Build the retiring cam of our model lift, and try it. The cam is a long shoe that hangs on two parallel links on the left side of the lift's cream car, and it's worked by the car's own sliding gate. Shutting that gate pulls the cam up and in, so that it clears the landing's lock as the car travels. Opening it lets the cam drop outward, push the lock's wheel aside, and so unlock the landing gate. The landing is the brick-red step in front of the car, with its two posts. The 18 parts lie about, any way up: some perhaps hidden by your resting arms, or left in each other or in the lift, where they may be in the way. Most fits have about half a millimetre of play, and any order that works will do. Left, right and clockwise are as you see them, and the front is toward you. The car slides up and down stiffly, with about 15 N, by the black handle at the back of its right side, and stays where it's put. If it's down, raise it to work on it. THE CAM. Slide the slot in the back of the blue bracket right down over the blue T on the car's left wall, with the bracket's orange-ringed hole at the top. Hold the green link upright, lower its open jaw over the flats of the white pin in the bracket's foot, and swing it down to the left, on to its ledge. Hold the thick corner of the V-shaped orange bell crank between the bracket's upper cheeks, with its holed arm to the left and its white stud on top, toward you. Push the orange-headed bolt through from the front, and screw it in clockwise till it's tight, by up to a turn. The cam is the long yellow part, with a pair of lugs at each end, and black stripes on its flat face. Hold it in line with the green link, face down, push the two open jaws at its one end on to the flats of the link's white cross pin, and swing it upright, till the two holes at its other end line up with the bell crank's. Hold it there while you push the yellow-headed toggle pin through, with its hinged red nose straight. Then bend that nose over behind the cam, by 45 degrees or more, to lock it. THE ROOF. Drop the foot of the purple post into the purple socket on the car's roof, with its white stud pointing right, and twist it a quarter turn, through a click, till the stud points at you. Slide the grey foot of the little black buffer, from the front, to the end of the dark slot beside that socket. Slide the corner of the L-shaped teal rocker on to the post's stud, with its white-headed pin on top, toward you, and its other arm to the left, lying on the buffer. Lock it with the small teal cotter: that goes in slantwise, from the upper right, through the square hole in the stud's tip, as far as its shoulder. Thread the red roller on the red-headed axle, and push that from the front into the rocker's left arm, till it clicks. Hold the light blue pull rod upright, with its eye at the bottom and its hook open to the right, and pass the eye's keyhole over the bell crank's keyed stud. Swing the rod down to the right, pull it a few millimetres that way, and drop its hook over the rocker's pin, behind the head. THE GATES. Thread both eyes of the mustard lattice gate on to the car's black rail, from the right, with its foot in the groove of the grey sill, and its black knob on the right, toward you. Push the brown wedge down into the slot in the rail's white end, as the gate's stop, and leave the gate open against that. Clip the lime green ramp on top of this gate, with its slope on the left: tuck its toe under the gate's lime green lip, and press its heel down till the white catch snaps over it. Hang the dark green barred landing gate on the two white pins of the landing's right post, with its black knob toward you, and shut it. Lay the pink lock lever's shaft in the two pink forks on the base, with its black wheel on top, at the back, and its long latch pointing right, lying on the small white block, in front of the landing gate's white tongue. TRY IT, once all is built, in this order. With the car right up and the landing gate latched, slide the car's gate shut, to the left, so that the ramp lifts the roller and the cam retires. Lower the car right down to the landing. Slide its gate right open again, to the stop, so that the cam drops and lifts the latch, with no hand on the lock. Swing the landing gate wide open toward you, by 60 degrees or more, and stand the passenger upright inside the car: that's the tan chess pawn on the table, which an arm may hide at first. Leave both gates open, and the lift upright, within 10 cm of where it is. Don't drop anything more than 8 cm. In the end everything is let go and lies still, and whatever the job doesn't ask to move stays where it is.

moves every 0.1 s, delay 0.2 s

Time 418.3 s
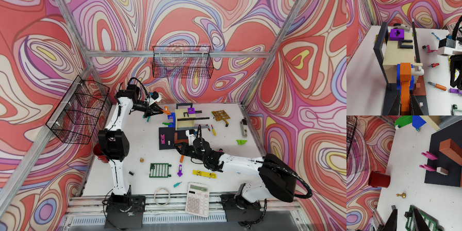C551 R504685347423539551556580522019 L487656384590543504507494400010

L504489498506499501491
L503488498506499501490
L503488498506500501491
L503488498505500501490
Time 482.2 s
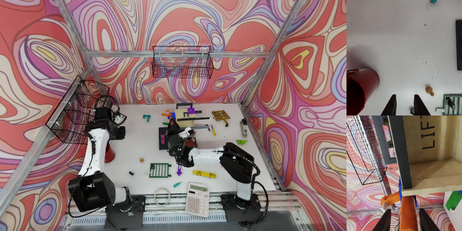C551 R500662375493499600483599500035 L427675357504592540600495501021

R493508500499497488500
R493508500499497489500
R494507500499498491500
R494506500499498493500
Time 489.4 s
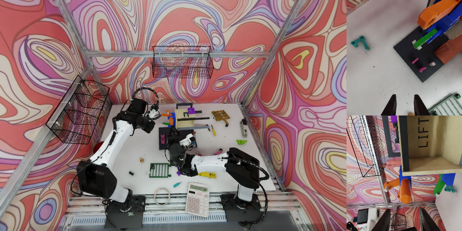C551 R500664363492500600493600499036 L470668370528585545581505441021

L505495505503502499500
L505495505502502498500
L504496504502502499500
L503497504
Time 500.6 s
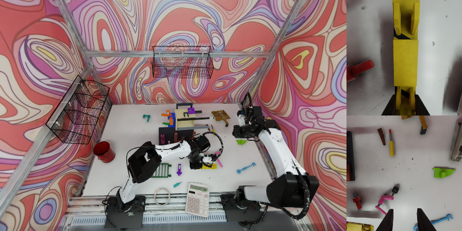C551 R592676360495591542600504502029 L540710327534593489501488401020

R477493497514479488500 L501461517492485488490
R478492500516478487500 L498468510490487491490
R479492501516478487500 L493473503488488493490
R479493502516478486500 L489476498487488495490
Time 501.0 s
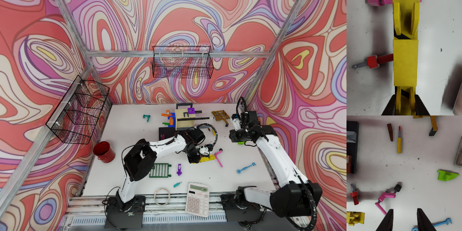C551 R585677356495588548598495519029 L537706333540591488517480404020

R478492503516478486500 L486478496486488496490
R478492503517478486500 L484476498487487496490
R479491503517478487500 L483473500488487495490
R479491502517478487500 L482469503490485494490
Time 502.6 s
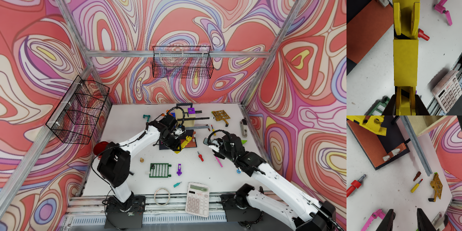C551 R557679348473562574536435567029 L509691345552585495565457438020

R473487498519478489500 L504481502503500494490
R473488498519477489500 L504481502503501494490
R472487498518477489500 L504481502503501494490
R471487497518477489500 L504482502504501495490
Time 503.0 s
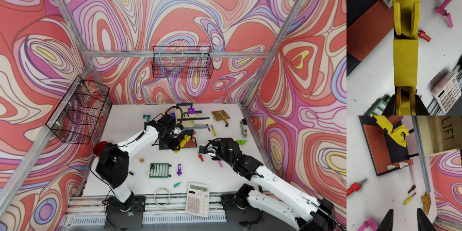C551 R551680346465556575515425564029 L509691345552585495566456438020

R469488495518476489500 L503485502503501496490
R469491495518476489500 L503490503503500497490
R469493495517476489500 L503494503
R469493495517476488500 L502497504
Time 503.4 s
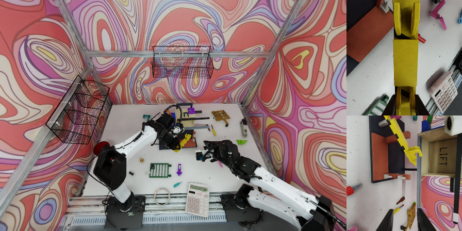C551 R543678345455550574491415552029 L509687344556583496564455437020

R468492494517475489500 L502497504
R469492494517476489500 L502497504
R471493494516477490500 L502498503
R472497499513481493500 L501499502
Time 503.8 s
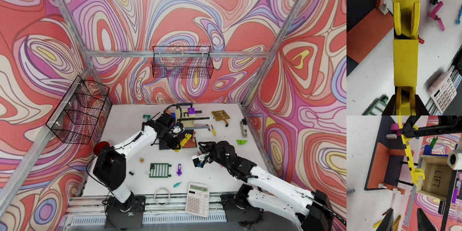C551 R536679343445547569470412537029 L510687345556583497563455437020

R474498503510486495500
R477498504508490498500
R480495505506493500500
R483492507506494502500
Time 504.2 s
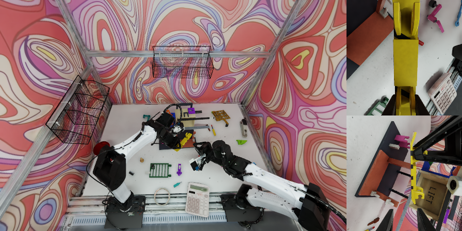C551 R530682343440548564458413527029 L510687345557582498563455437020

R484492507505496503500
R485491507505496503500
R485490508505497503500
R485491508504497503500
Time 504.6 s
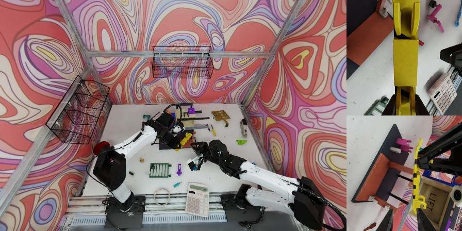C551 R528683345439548563457413525029 L510687345557582498563455437020

R486491507504497503500
R488487506504497503500
R489484504505497504500
R490484504505497504500
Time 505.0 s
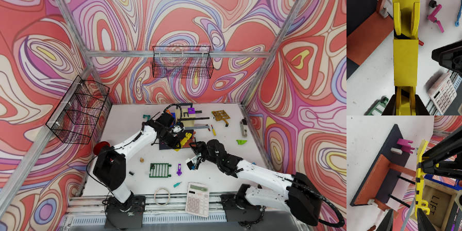C551 R526686346440549563456413525029 L510687345557582498563455437020

R490485504504497503500
R490486503504497503500
R492488503503497502500
R495491501503498502500
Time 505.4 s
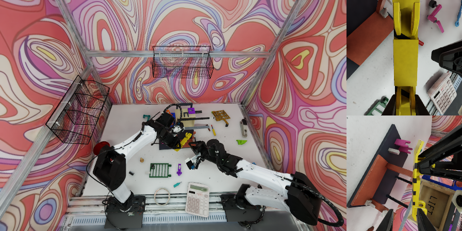C551 R525684347438547563457412523029 L510687345557582498563455437020

R497496500
hold
hold
hold
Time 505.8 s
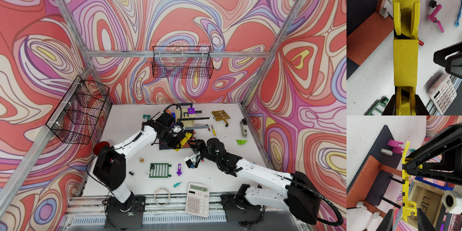C551 R524681347436543564459411520029 L510687345557582498563455437020

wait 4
R497504503498500499500
R493507507
R490508510
R490504511
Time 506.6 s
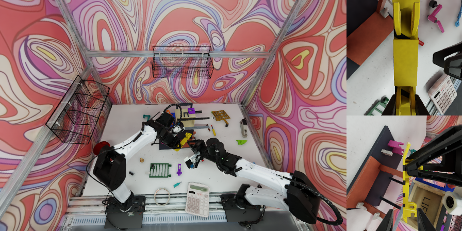C551 R523683348437545563457412521029 L510687345556583498563455437020

R491499510
R494494508501501503500
R494494507501501503500
R494495507
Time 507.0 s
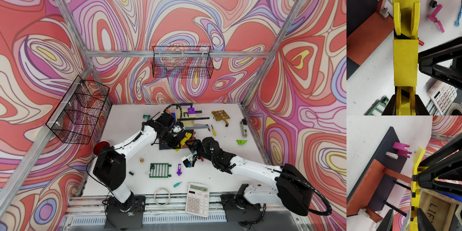C551 R521687350437547562456413522029 L510687345556583498563455437020

R493498508
R493499508
R494498507
R496496505
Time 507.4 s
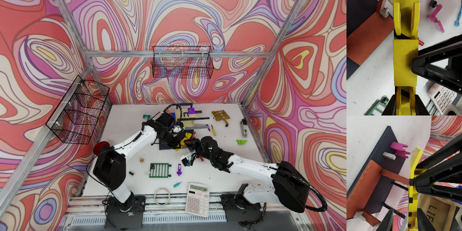C551 R519687352437547562456413522029 L510687345556583498563455437020

R498495503
R499495502
R499495502
R499496502
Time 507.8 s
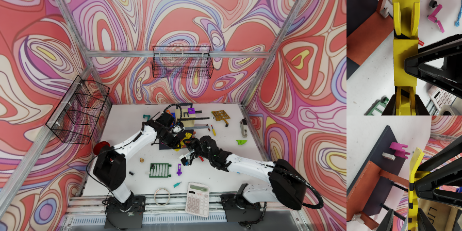C551 R518687353437546562457412521029 L510687345556583498563455437020

R500497502
hold
hold
hold
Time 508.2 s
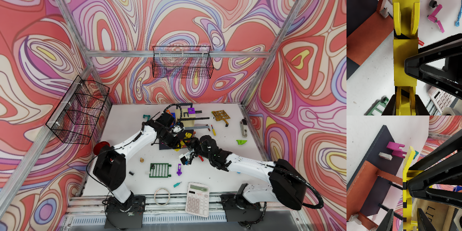C551 R518686353436545563458412521029 L510687345556583498563455437020

R501501500500500500471
R501501500500500500471
R501501500500500500490
R501502500500500499492
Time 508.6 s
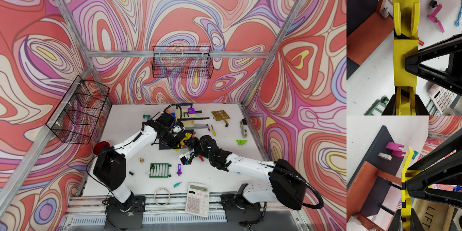C551 R517686353436545563459411521009 L510687345556583498563455437020

R501502499500500499492
R501502499500500499492
hold
R501502500
R501502500
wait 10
L500500500500501500514
L500500500500501500512
L500500500500501500511
hold
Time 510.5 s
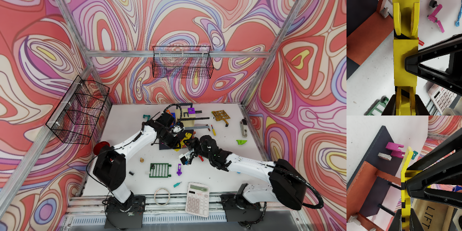C551 R518687353436546562458412522009 L510686345556582498563455437031

R499497501
R499497501
R499496501 L499502499
R499497501 L499502499
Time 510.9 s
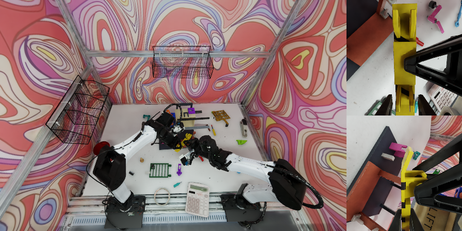C551 R518687353437547562457412522009 L510686346557582498563456436031

R499496501 L499502499
R499497501 L499502499
R499497501 L499502499
R499498500 L499502499
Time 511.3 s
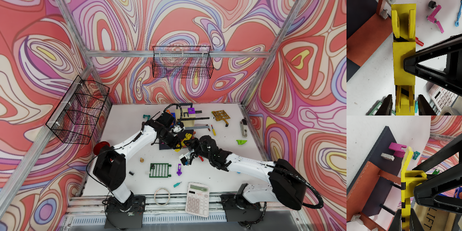C551 R518687353437546562457412522009 L510686346557582498563456436031

L499502499
L500502499
hold
hold
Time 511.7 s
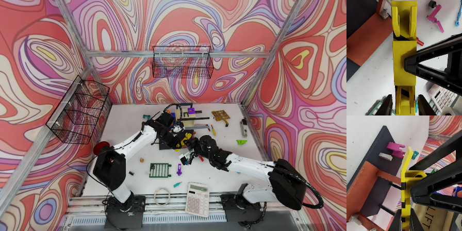C551 R518686353436545562458412521009 L510686345557582498563456436031

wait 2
L496495499
L491489500
L486481500
L484475500
L484473498
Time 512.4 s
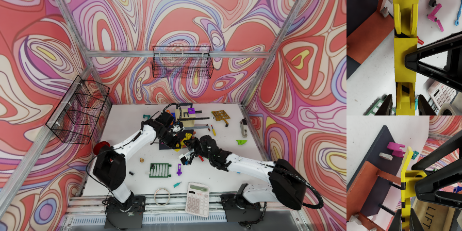C551 R518686353436545562458412521009 L508685346556583497563455437031

L484473495
L488479494
L493486493
L496491494
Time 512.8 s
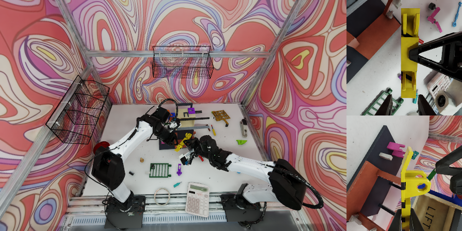C551 R518686353436545562458412521009 L504678347556583498564455437031

L498493495
L499492497
L499492498
L500493498
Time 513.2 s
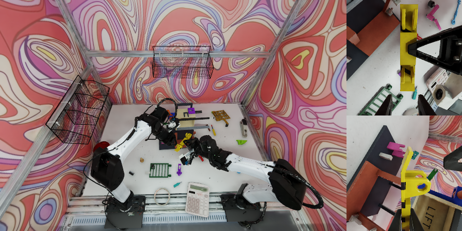C551 R518686353436545562458412521009 L503678346556583496564455437031

L500494499
L500497500
hold
hold
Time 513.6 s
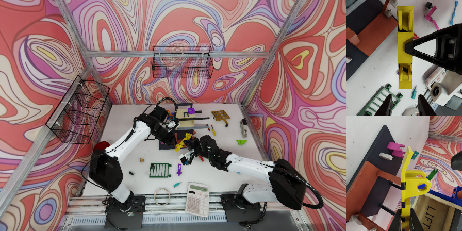C551 R518686353436545562458412521009 L503676345557582498563455436031

hold
L491495498503499500469
L482489496506499500469
L470483493510499501487
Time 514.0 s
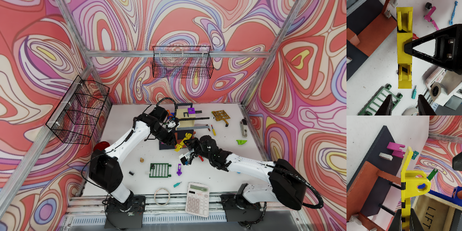C551 R518686353436545562458412521009 L503676345557582498563455436013

L461484490511499503500
L465493491508499505500
L463499499508498507500
L461503506508497509500
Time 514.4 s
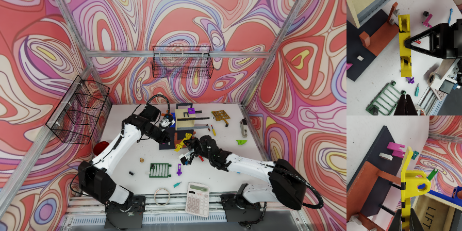C551 R518686353436545562458412521009 L494665344560580510562462431000

L458504510508495509500
L462504519507495509500
L468505527505495508500
L472505534504494508500
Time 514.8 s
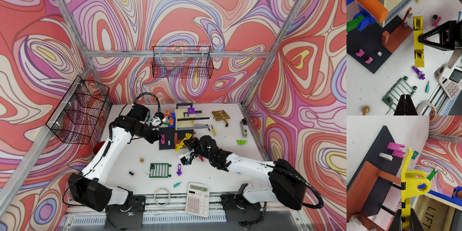C551 R518686353436545562458412521009 L482662347556580521567472431000

L478504542504495506500
L481505545503496504500
L484505548503497502500
L488502549506500499500
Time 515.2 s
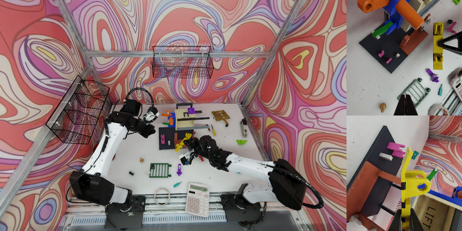C551 R518686353436545562458412521009 L475661358551581528572477434000

L493499549509504496500
L498496545510506494500
L497495546513509494500
L495495547516512495500
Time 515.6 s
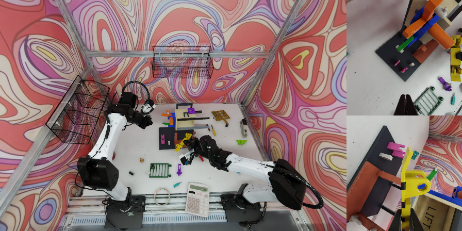C551 R518686353436545562458412521009 L471660372553578533572480433000

L495498538514510496500
L489505536512508498500
L485512535509507500500
L479516539509506502500
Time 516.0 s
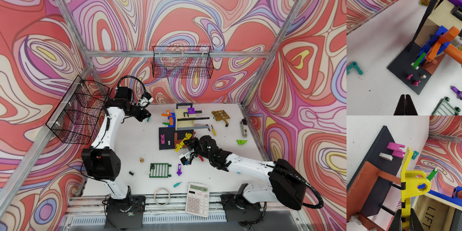C551 R518686353436545562458412521009 L468658383558572538565486426000

L476521538507504503500
L478523532505503503500
L482520526504502503500
L485517522503502503500
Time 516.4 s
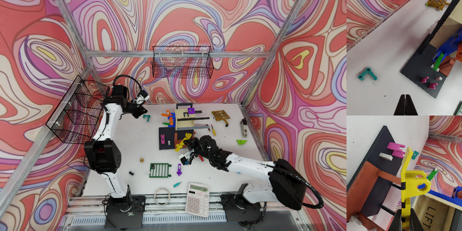C551 R518686353436545562458412521009 L460662393558571541563493423000

L489514518502502502500
L490514516
L491516513500501501500
L492517511
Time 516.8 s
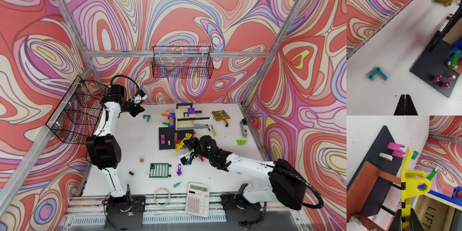C551 R518686353436545562458412521009 L456664397556571543563497422000

L493516511
L493515511499500501500
L493515511
L493515510
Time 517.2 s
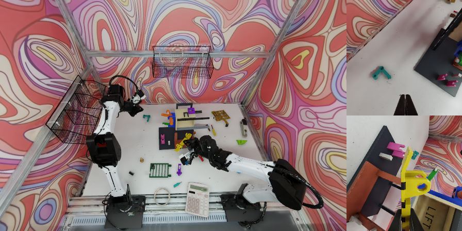C551 R518686353436545562458412521009 L454666399555571543562499422000

L495515508
L496515506
L498513505
L498513505
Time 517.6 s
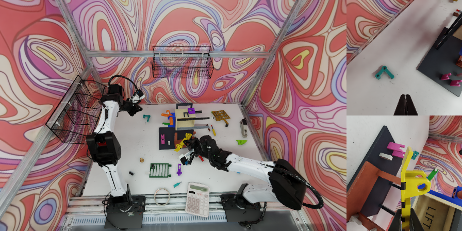C551 R518686353436545562458412521009 L452667400555571543562500422000

L499513505
L498513505
L499512505
L499507504
L499502502
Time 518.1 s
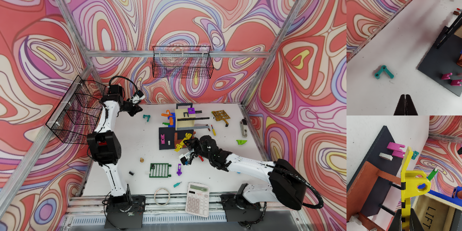C551 R518686353436545562458412521009 L452669401555572542562499422000

hold
hold
hold
hold
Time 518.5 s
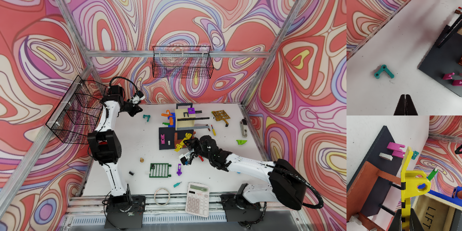C551 R518686353436545562458412521009 L452670402555572542562498422000

hold
R490495496501499502492
R480491491501498503492
R469485486502497505492
R463479486503498507492
R462474490504499508492
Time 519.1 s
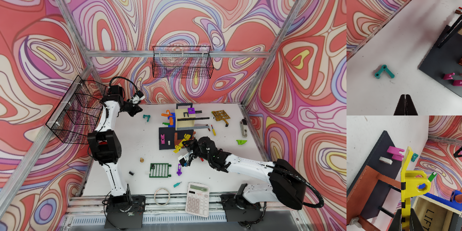C551 R513686348434545560457412520009 L452670402555572542562498422000

R463469492504501510492
R463468492504502511492
R462467491504502512492
R472473496503503510492
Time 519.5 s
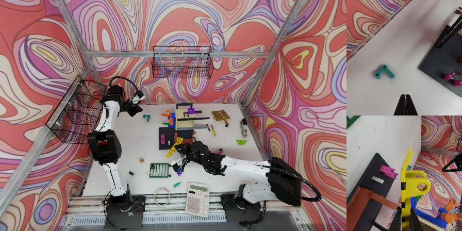C551 R502682342430541558461409517009 L452670402555572542562498422000

R466468499503507511492
R457460500503510513492
R451458509503514515492
R457461520503518515492
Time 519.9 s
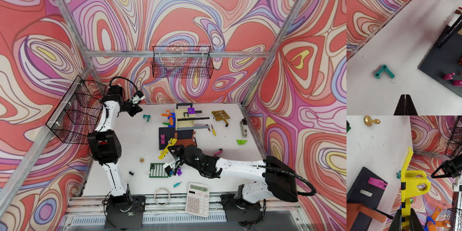C551 R491676338428535560467407515009 L452670402555572542562498422000

R471470528503519513492
R476478535504521512492
R476481538505522513492
R478483532505518512492
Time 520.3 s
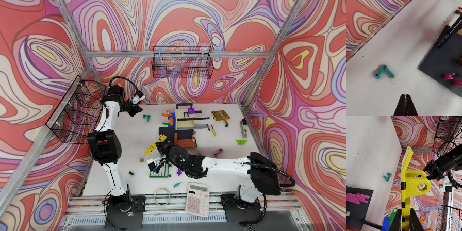C551 R478668342434526570479404517009 L452670402555572542562498422000

R477488532505519513492
R476491533506520515492
R479490528505517514492
R481499527505518515492
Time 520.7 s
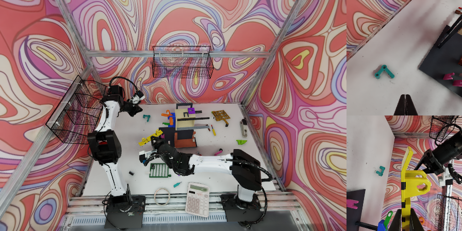C551 R470668352446518582489402515009 L452670402555572542562498422000

R482503528506519516492
R485499523505516515492
R489508523504517515492
R493511525503519517492
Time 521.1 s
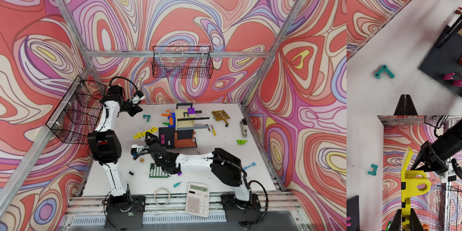C551 R463671359457511589499401512009 L452670402555572542562498422000

R495510531503521519492
R501513531502520516492
R508512528501517513492
R510506526501515512492
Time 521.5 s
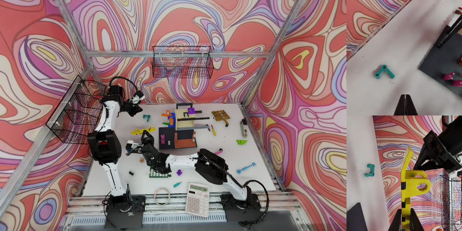C551 R459678366472504596513401508009 L452670402555572542562498422000

R512502525501513511492
R511501523501512509492
R509504519501510507492
R509505515501507505492
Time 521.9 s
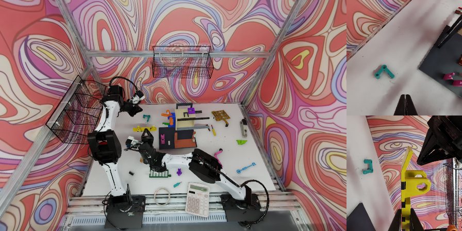C551 R461679372483502599522403506009 L452670402555572542562498422000

R510507512500505504492
R511506512500505503492
R512507511500505503492
R512507510500504502492
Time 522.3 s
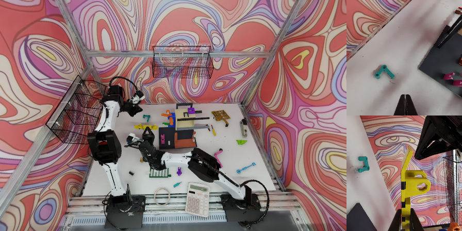C551 R462679374488501599525403504009 L452670402555572542562498422000

R509507508500503502492
R507505507500503502492
R506502507501502502492
R505501506501502502492
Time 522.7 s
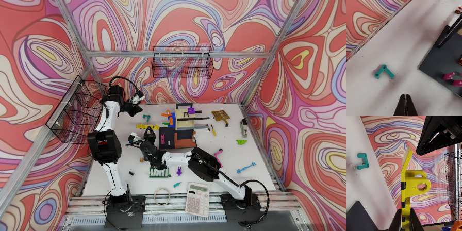C551 R464681375489502599525403504009 L452670402555572542562498422000

R505502506
R504503506
R503504504
R501505502
